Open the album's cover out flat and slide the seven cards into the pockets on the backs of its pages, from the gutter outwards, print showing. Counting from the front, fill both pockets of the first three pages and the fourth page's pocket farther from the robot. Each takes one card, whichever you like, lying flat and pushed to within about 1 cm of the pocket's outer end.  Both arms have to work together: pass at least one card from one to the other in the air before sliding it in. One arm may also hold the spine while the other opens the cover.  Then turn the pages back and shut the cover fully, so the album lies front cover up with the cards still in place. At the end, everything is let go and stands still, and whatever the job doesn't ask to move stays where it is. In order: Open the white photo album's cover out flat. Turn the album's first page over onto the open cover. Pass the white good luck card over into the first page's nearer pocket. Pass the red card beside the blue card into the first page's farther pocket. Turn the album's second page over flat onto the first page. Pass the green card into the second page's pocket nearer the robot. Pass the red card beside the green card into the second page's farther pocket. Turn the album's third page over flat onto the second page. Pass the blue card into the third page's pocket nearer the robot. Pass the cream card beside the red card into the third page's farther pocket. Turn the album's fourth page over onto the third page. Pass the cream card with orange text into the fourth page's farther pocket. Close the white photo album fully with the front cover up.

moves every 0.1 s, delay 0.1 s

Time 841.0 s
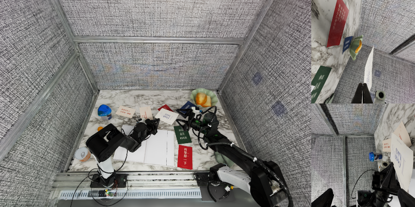C550 R531657362421516559512599490092 L506682372563513577484406529001

R506536496483503493500 L500496500
R505530495485502495500
R504528495486501495500
R503527494486501495500
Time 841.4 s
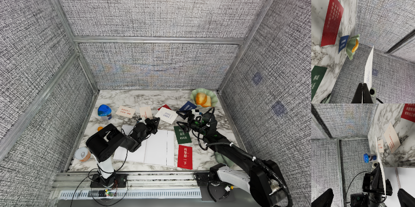C550 R531661362423521560514598484092 L506680372563510577482405527001

R503527494486501495500 L500502500
R503525495488501496500 L500502500
R502521495489500496500
R502517496491500497500 L501502499
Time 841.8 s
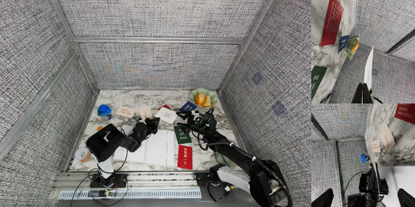C550 R532665362424526559516596478092 L506680372563510577482405527001

R501513496493500498500 L501502499
R501507498496500499500
R500503499
hold
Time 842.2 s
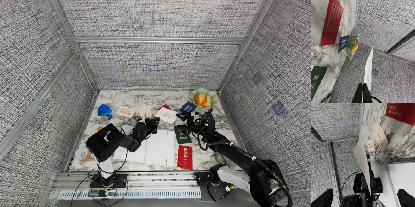C550 R532668361424531557518594473092 L506680372563510577482405527001

hold
hold
R500498500
R500498500
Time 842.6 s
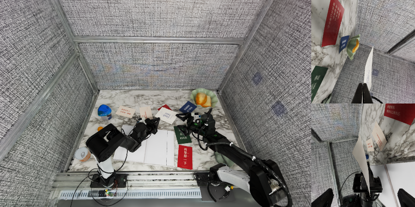C550 R532668361424532557518594472092 L506680372563510577482405527001

hold
R500498500
R500498500
R500498500
hold
R496502506506498496483
R493505511512497491483
R490508516518496487472
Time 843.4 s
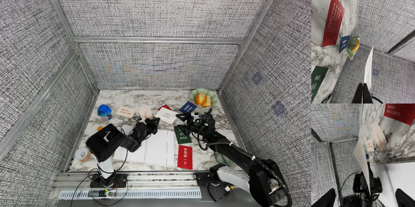C550 R532670362425532557521594474076 L506680372563510577483405527001

R489506518522496485482
R490499513519496489474
R493494508515497493483
R496491505511498497491
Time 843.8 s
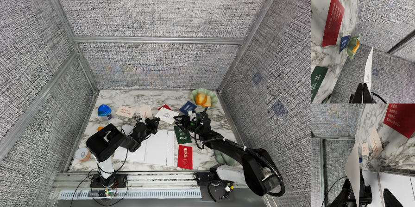C550 R530673366427533559532594487043 L506680372563510577483405527001

R496492503507499498500
R497495502505499498500
R497497501504499498500
R497499500503499499480
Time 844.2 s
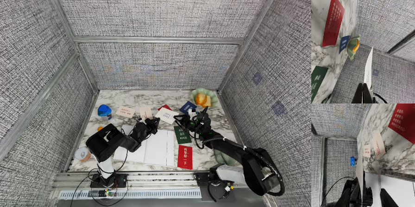C550 R530672366427531561532594491042 L506680372563510577483405527001

R498500500501499499480
R499500500500500500489
hold
hold
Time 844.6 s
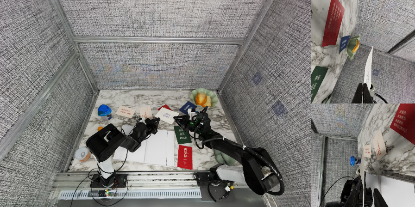C550 R529671366427530561533594493023 L506680372563510577483405527001

hold
R500501499500500500484
R500500499500500500484
R500501499500500500492
hold
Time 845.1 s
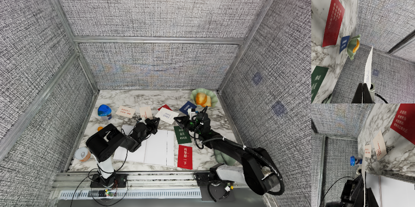C550 R529671366427530561533594494005 L506680372563511577483405527001

hold
hold
R500501499499500500495
R500501499499500500495
R501502500
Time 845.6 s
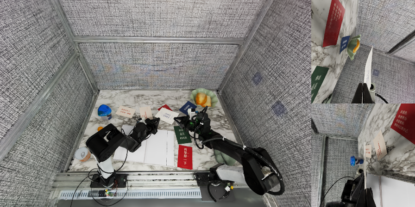C550 R529671366426530561533594494001 L506680372563511577483405527001

hold
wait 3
L500499500500500499520
L500499500500500499520
L500499500500500499514
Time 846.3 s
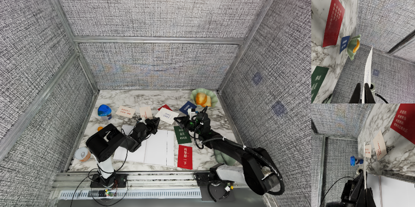C550 R529671366427530561533594493001 L506680372563511577483405527013

hold
hold
hold
L490500489
L481499477
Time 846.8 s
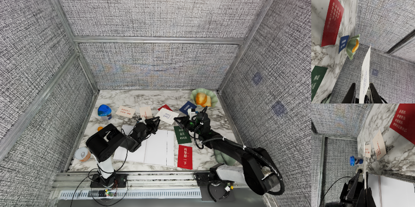C550 R529672366427531561533594493001 L506680372563510577482405527020

L475499470
R496501493499497500500 L468504474497504507500
R493503485499495499500 L463510481495508514500
R493503486499495500500 L471516487494508515500
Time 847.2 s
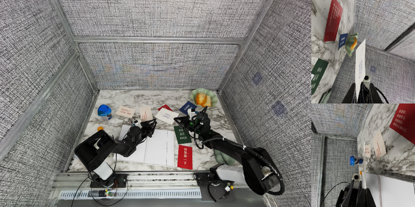C550 R529672366426531560534594493001 L498675365563508577482405525020

R491503481498494500500 L471528484491511520500
R491506478497493499500 L472541480487514524500
R492507480497494499500 L476541480487513522500
R492508478497493499500 L473539478487514522495
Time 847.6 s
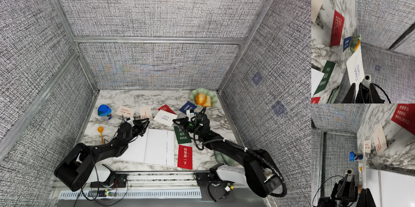C550 R526672362423532555535594494001 L485673364565517574496404526020

R491509476497492499500 L472542474485517524495
R493509479497493499500 L477536478487515520500
R492508478497493499500 L475528478488516520500
R492508477497493499500 L473527475488518520500
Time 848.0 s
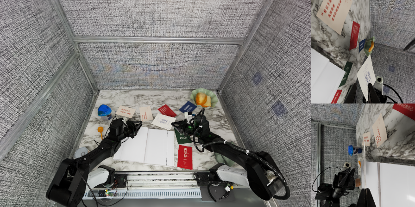C550 R524673357420534550536593494001 L476679360567535565516407534016

R493508479497494499500 L477524477489515517500
R492508478497493499500 L475524474489516517494
R492508477497493499500 L473525470487518519494
R493508480497493499500 L477521475489515515500
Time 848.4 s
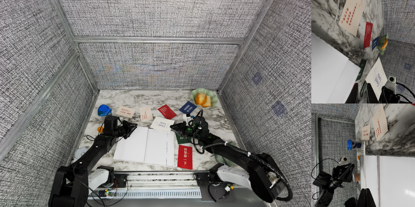C550 R522674352418535544537593494001 L466682358565551556535414537009

R493508478497493500500 L474521474488516516500
R492508477497493499500 L472525469486518517500
R493508479497494499500 L477521472487515513500
R493507478497493500500 L474519471488516514500
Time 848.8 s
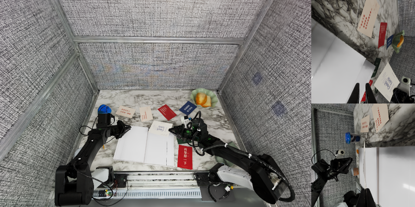C550 R519675347416537539538592495001 L456684356561563548550422538009

R493509477496493499500 L473520468487518516500
R491510473495491499500 L469523470487517517491
R489509471495491499500 L469527471487517517491
R490510471495491499500 L480538471489514512500
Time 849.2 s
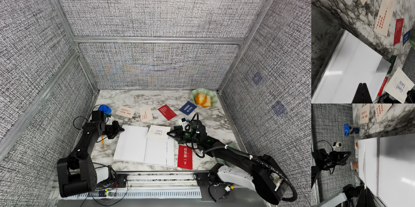C550 R516677341413538531539592496001 L445688352554576536568436536000

R491511471495491499500 L488545476490510507500
R492510473495491499500 L494545480493507503500
R492510474495491499500 L497544484493504501500
R492509473495491499500 L498538489495503500500
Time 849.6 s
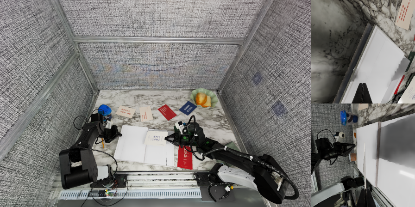C550 R513679333411540522540592497001 L442699348551581528574442534000

R492510473495491499500 L498534491496502500500
R494513476495493499500 L499533490496502499500
R496514481495495499500 L499531489495501499500
R498513486496497499500 L500526488495501499500
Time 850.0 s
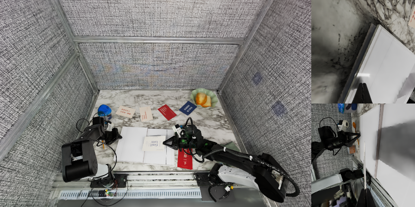C550 R510680328410541514541591498001 L441706349551581529574442533000

R497511489496498500500 L501519487495501499500
R497510490497498501500 L501515486494501499500
R497510491497498501500 L501513485493501499500
R497510492 L502514483492501499500
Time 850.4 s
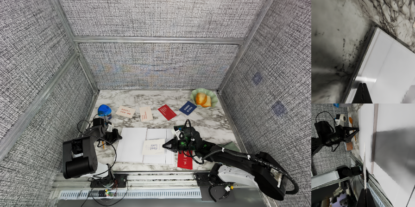C550 R510684325410543511543590497001 L440709350550581531575442532000

R496508492 L502514481491501499500
R496508491498498501500 L503514480491501499500
R497507493 L503515480491501499500
R499505496 L503514480491501499500
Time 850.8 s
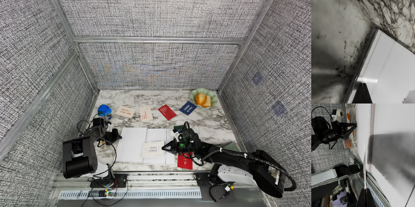C550 R509686323410543508543590497001 L439709350549581531575442532000

R500503497 L503514480490501498500
R500502497 L504514479490501498500
R500502497 L504514480490501498500
R500503497 L504511481491501498500
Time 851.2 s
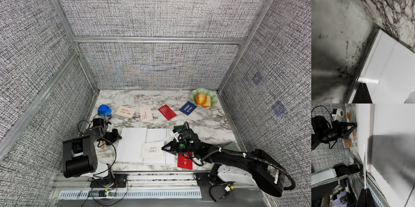C550 R508686322410543508543590497001 L439710349549582530575443532000

R500502498 L504507485493501498500
L504507485493501498500
L504507485493501498500
L505506486494501498500
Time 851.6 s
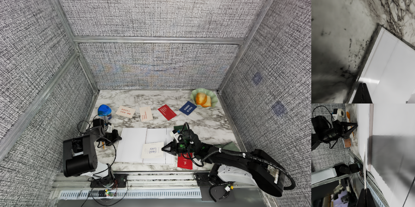C550 R508687322410542508542591496001 L439711349549582529575443533000

L504506487494501499500
L504505488494500499500
L504505489495500499500
L503505489495500499500
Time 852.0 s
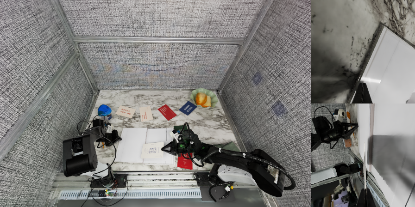C550 R508687322410542508542591496001 L439711348550582529575443533000

L503505490495500499500
L503505490495500499500
L503505490495500499500
L503505490495500499500
L503505490495500500500
L503504491496500500500
L503504491496500500500
L502504491496500500500
L502504491496500500500
L502504492496500500500
L503504492496500500500
L502504491496500500500
L502504491496500500500
L502504492496500500500
L502504492496500500500
R501505499 L502504492496500500500
R502509499500498500500 L502504492496500500500
R502511499 L502504492496500500500
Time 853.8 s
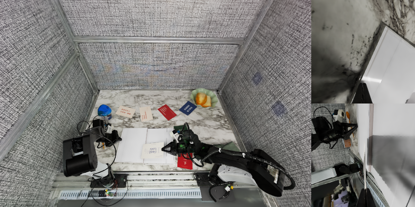C550 R509688321410543507543590495001 L439711347550582528575443534000

R501508501 L502504492496500500500
R501507499 L502504492496500500500
R501505499 L503504491496500500500
R500505500 L502504492496500500500
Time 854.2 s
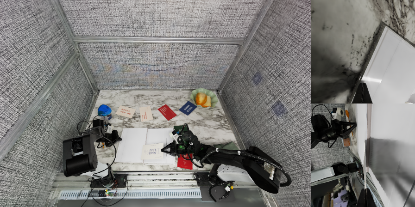C550 R508690321409541506541591497001 L439711347550582528575443534000

R498505502 L502504492496500500500
R496506502 L502504492496500500500
R494505503 L502504492496500500500
R496505502 L502504492496500500500
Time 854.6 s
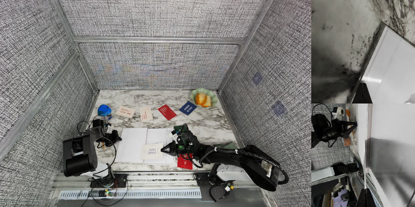C550 R507690321409540506540591498001 L439711347550582528575443534000

R494504502 L503504492496500500500
R493504503 L502504491496500500500
R494503503 L502504492496500500500
R495503504499502498500 L502504492496500500500
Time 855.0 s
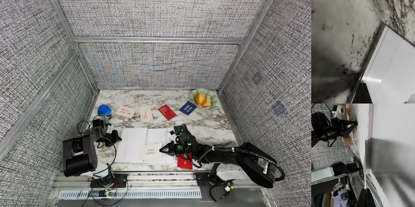C550 R505690321409540505540592498001 L439711347550582528575443534000

R496502504499502498500 L503504492496500500500
R496502504499502498500 L502504492496500500500
R497502504499502498500 L502504492496500500500
R498502504 L502504492496500500500
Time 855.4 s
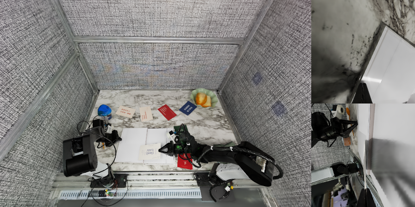C550 R504691321409540505540592498001 L439711347550582528575443534000

R499502504 L502504492496500500500
R499502504 L503504491496500500500
R499502503 L502504492496500500500
R500502503 L502504492496500500500
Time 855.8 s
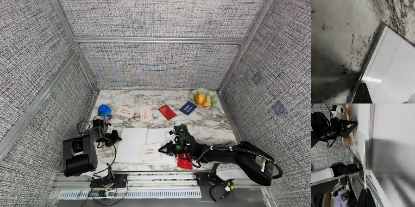C550 R504691322409540505540591498001 L439711347550582528575443534000

R500502502 L502504492496500500500
R501502502 L502504492496500500500
R501502501 L502504491496500500500
R501502501 L503504492496500500500
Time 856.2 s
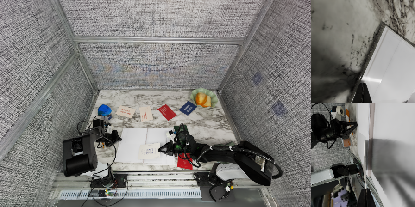C550 R504691322409541506541591497001 L439711347550582528575443534000

R501502501 L503504492496500500500
R501502500 L502504492496500500500
R501502500 L502504492496500500500
R501502500 L502504491496500500500
R501502500 L502504492496500500500
R501502500 L502504492496500500500
R500498499500500499518 L502504492496500500500
R498494499500501499518 L502504492496500500500
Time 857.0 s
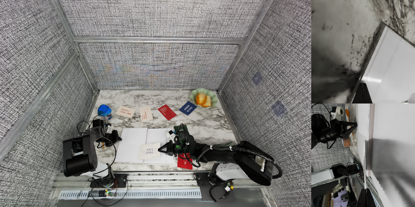C550 R504691322410542506542591497004 L439711347550582528575443534000

R495494499500500494531 L503504492496500500500
R490489499501498493519 L502504492496500500500
R490490500501497488511 L502504492496500500500
R494498498501497484500 L502504492496500500500
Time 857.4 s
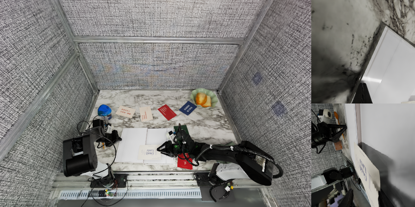C550 R503694323415553507552585493035 L439711347550582528575443534000

R498506496500497479500 L502504492496500500500
R500512495499497477500 L502504492496500500500
R502514496498498475500 L502504492496500500500
R503512496498498475500 L502504492496500500500
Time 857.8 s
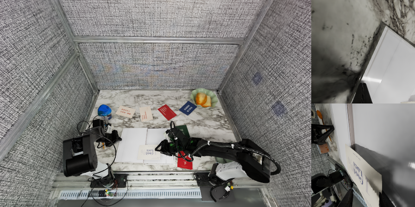C550 R502695323429570506570571493035 L439711347550582528575443534000

R502507497498498475500 L502504492496500500500
R503505496498498475500 L502504492496500500500
R505504496498498479500 L502504492496500500500
R506503495498498484500 L503504492496500500500
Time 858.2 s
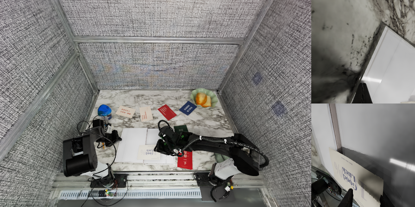C550 R501697323449586505586551492035 L439711347550582528575443534000

R505503495498499491500 L502504492496500500500
R501502495498499495500 L502504492496500500500
R494503495498499498500 L502504492496500500500
R487503496 L502504492496500500500
